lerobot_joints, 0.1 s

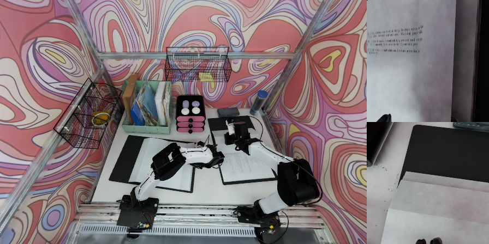R joints 19 90 54 -8 0 0, 404 -167 111, 68 23 -69, 31 -95 0, 2. L joints -60 126 91 -75 -37 -57, 257 61 39, 39 55 -74, -4 -80 -61, 43. Camera -143 38 891, 63 8 -77, 9 -100 -2
{"right_j1.pos": 19.0, "right_j2.pos": 90.2, "right_j3.pos": 53.6, "right_j4.pos": -7.7, "right_j5.pos": 0.3, "right_j6.pos": 0.0, "right_grip.pos": 2, "left_j1.pos": -59.9, "left_j2.pos": 125.8, "left_j3.pos": 90.5, "left_j4.pos": -74.8, "left_j5.pos": -37.3, "left_j6.pos": -57.0, "left_grip.pos": 45}

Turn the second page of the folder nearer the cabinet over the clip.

{"right_j1.pos": 19.0, "right_j2.pos": 90.2, "right_j3.pos": 53.6, "right_j4.pos": -7.7, "right_j5.pos": 0.3, "right_j6.pos": 0.0, "right_grip.pos": 1, "left_j1.pos": -58.5, "left_j2.pos": 123.7, "left_j3.pos": 89.6, "left_j4.pos": -72.1, "left_j5.pos": -38.5, "left_j6.pos": -53.5, "left_grip.pos": 46}
